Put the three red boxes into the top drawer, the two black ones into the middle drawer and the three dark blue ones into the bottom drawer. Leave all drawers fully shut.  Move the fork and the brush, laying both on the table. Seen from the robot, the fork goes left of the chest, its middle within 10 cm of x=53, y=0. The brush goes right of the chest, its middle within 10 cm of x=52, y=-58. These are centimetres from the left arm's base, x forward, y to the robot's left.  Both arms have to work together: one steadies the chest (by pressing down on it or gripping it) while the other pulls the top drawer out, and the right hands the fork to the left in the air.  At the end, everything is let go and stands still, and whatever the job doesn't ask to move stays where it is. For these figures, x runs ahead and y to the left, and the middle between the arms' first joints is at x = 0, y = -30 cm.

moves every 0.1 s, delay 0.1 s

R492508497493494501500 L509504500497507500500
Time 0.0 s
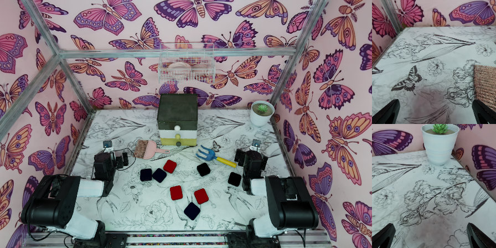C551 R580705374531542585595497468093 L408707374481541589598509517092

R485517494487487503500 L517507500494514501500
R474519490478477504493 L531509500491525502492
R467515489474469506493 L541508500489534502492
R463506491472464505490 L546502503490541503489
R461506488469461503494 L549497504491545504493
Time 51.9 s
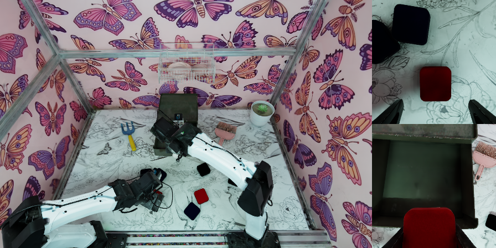C551 R494670368503583556600496500055 L461713321517592534589500455082

R498500550500500503490 L505491506503499499500
R498497536500500503490 L505491506503499499500
R498496517500498503490 L504491505503499499500
R496493508500497503490 L503493504
R497495501499497502490 L501496502
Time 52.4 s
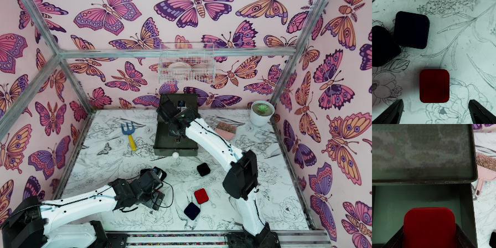C551 R495672382505582556600497496055 L462711323518592536589500455082

R497494501499497503490 L500498501
R497494501499497503490
R497495501499498502490
R497495501
R499498501
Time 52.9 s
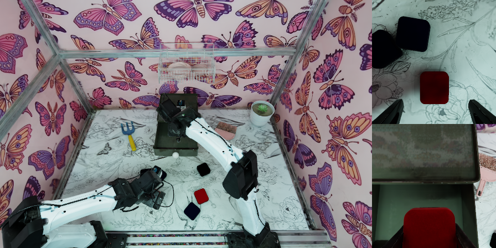C551 R494670382502582556600499498055 L462710323518591537590500456082

R500502500
R501504500
R501503500
hold
hold
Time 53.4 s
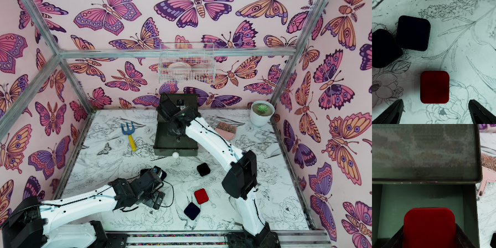C551 R494670382502583556600499498055 L462710323518591537590500456082

hold
R499504504502500502490 L500508501
R497509508503500503490 L499517501501501500500
R497520515503499503490 L501528504501501499500
R495523521504499503490 L501538506501502499500
R495523526504499503490 L501539505500502499500
R495525527504499503490 L502535505
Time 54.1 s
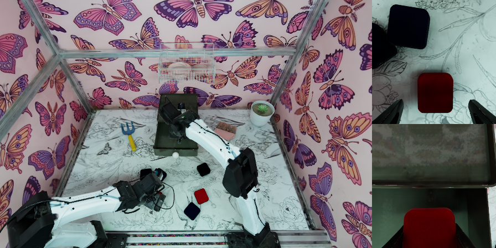C551 R495679385503584555600498498055 L462718323517592536589501455082

R496526524502499502490 L502526503500501498500
R497526518 L500520501499501499500
R496517513501499501490 L499514500
R496511508 L497511499
R496507505501499501514 L495512497
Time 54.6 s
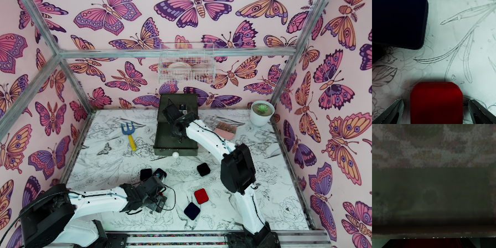C551 R496687392502583555600499498055 L463726324517592536589501455082

R497507503500499500512 L495513497
R498506501499500500511 L493514495497501501460
R498506500 L492514494496501502460
R499497494 L492514492496501502460
R499489488 L491514491496501503460
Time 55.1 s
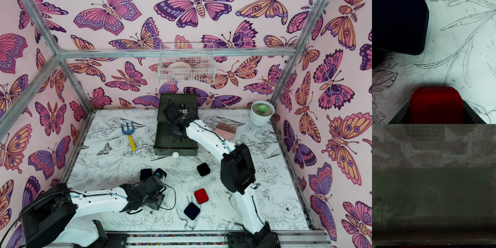C551 R495687393502583556600499498066 L463726326518591538590501455054

R500479480 L490505490496500504460
R502469474498501499500 L491496489495500504460
R501458466500495500500 L489482489495499505490
R500446461503490502500 L489468490495497504490
R506442457506477503500 L498452501497495501490
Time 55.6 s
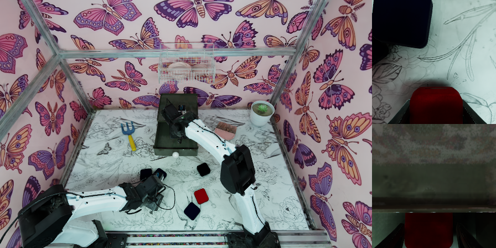C551 R495684388503585553600496500066 L462723324515592536590502456054

R512446454507466504500 L503445509498493500490
R522456449508455503506 L507441519499490499490
R525462448509448504506 L509440524499488499490
R527471450510446505506 L508441529499486499490
R523476450511445506500 L507444530498486500490
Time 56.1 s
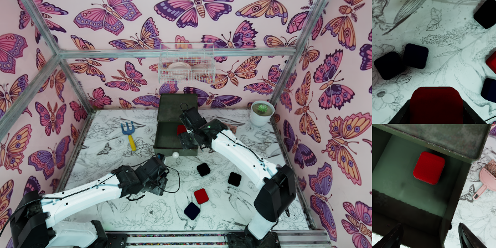C551 R507670368479584551591498540072 L470696332519590540593496464054

R511494452512444507500 L507446531499486500490
R504508454512443507500 L509446532499485500490
R496527455512443507506 L514454538501485499490
R492535457512444508506 L519463545501485498490
R491541456511444509506 L523483553502485498490
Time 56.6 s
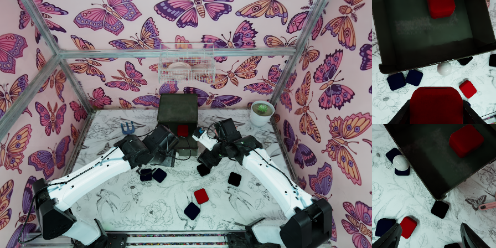C551 R517679349447580529548500588079 L482668350519586548597489480055

R492541456511445510500 L527497560502485498490
R493542456511446510505 L527509560502487498490
R495547456509446510500 L527513558501488498490
R497546458505451509500 L519511545501490499490
R499544460502456508500 L513507535501493499490
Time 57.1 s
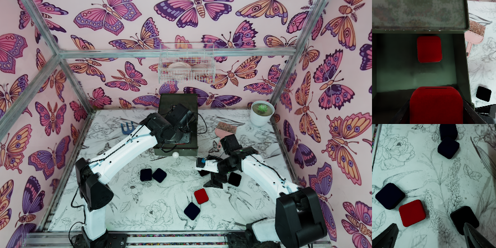C551 R518699336435576498494497600085 L494668371516584552599486493055

R499531466499469506500 L503505519501495500490
R499522472496480505500 L498503511501497501490
R498507479496489504500 L495504507
R497500484496494504500 L496504506
R497497485496497504500 L496504506
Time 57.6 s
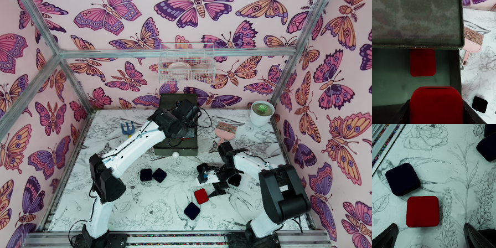C551 R518711330438575479464496593085 L498668376515583553599485497055

R498496486495498504500 L496504506
R498496485494499503500 L496504506
R498496486494499503500 L497504506
R498497487495499502500 L498504505
R499497491496500502500 L500503503
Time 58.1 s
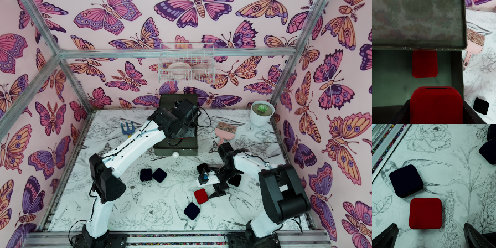C551 R518711327436573476462498593085 L497669377513583554599486498055

R499497495
R499498498
L501498500
L501498500
hold
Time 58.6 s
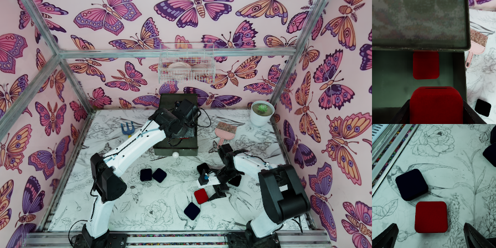C551 R518711326435572474462500593085 L497670377512583554599486498055

L501498500
hold
L501498500
L501498500
hold
R496507505502501500500 L503501498499501497490
R492515509503502500500 L505504495498502495490
R488526509504502501500 L504515492495503495490
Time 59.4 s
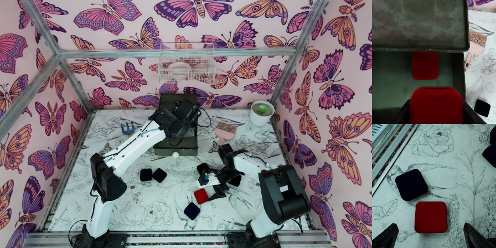C551 R517711326435572475462498593085 L497670378514583554599485498055

R486534508503502501500 L502525489492503496490
R487538505 L500532491490504497490
R488535504501501500500 L500535494489504498490
R491526504501501500500 L500530495491504499490
R494519503500501500500 L500528495492504500490
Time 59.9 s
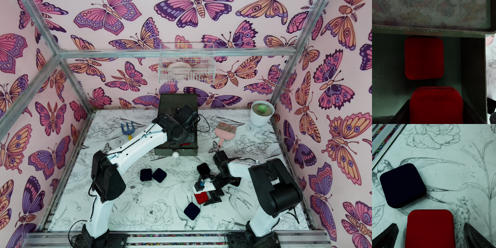C551 R514722324435572474462499593085 L497681376515588545599484498055

R497513503 L500526494493504501490
R498510502 L499524494493503502490
R498510502 L498520495494503502514
R498511501 L498517495495502502512
R499511501499500499460 L497514495496502502511
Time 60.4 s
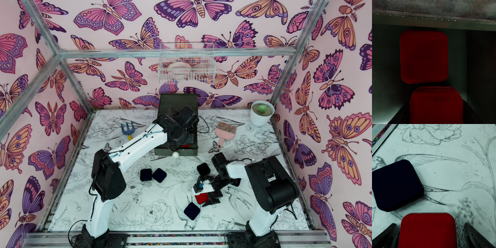C551 R513725324434571475463498593085 L497685376516589542599483498066

R500510500499500498460 L497513495496502502500
R501510501500500497460 L495502495499500503500
R502509501500500497460 L493490495501499504500
R505501499499499497460 L491477497505497504500
R507492498499498497460 L491464498509496504500
